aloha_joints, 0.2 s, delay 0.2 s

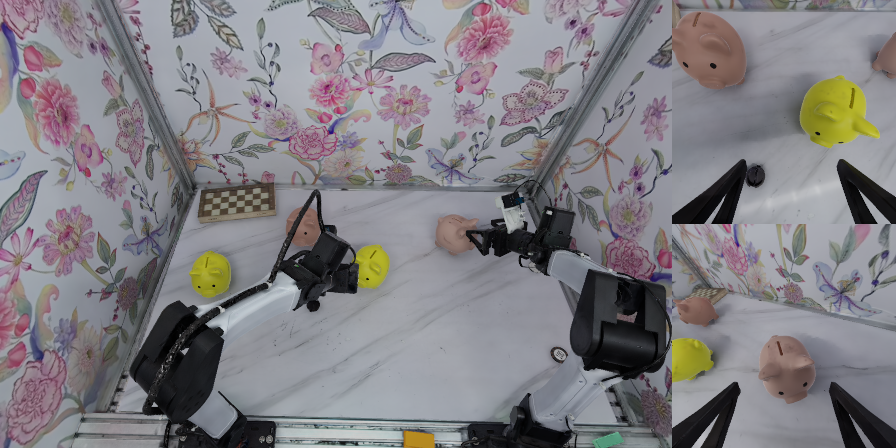R joints -15 103 61 3 -43 -18, 468 -304 134, 73 52 -45, 50 -85 -17, 92. L joints -38 89 59 -22 -11 -27, 341 84 117, 59 -21 -78, -17 -98 13, 93. Camera -136 62 884, 64 2 -77, 1 -100 -1
[-0.664, 1.561, 1.031, -0.392, -0.191, -0.466, 1.00, -0.257, 1.790, 1.061, 0.052, -0.753, -0.308, 0.98]

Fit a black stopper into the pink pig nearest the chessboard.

[-0.570, 1.745, 1.246, -0.836, -0.067, -0.528, 1.00, -0.317, 1.886, 1.145, 0.040, -0.987, -0.593, 1.00]
